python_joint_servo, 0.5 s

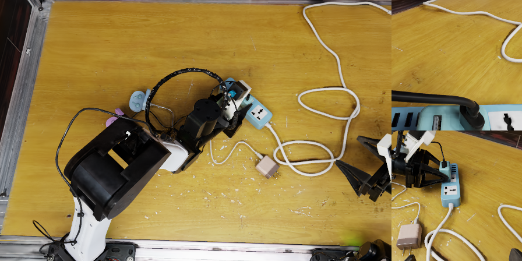R joints -30 46 23 -27 -65 -47, 228 -257 159, 67 66 -34, 70 -71 -1, 73. L joints -41 123 50 54 4 2, 388 -45 50, 67 -67 -33, -71 -71 0, 40. Camera 49 59 793, 33 2 -95, 3 -100 -1
right.servo_j([-0.526, 0.803, 0.396, -0.472, -1.129, -0.827])
right.gripper.move(0.073)
left.servo_j([-0.714, 2.141, 0.881, 0.944, 0.066, 0.030])
left.gripper.move(0.040)

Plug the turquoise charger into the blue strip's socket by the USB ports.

left.servo_j([-0.712, 2.134, 0.860, 0.961, 0.070, 0.027])
left.gripper.move(0.052)
